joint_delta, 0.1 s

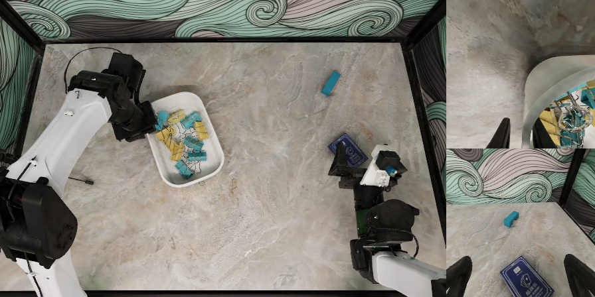R joints 0 91 11 75 5 0, 364 -319 124, 99 -9 -10, -9 -100 2, 94. L joints -12 128 107 -66 6 -35, 433 198 54, 3 -12 -99, 38 -92 12, 26. Camera 166 -4 753, 30 1 -95, 0 -100 -1

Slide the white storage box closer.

L499492500502497505499
